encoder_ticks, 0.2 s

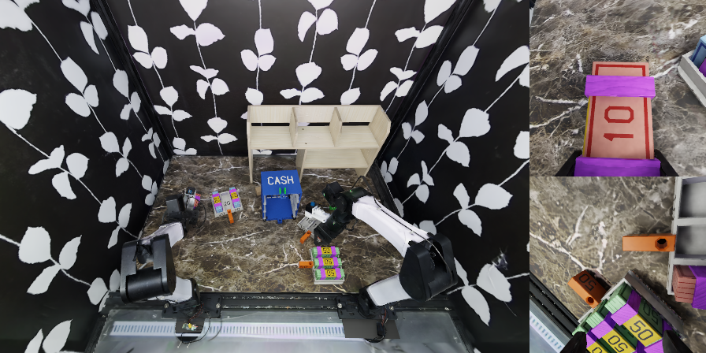R joints 23 86 64 -70 -19 -19, 207 -160 112, -13 29 -95, 63 -71 -31, 61. L joints 13 83 33 7 3 24, 357 383 61, 72 13 -68, -8 -96 -27, 51. Camera -134 55 883, 64 0 -77, 1 -100 1
2313,3021,2780,1255,1837,1833,61,2197,2988,2418,2133,2080,2325,51

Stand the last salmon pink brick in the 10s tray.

2316,3040,2801,1233,1821,1943,61,2142,2879,2354,2158,2021,2404,35
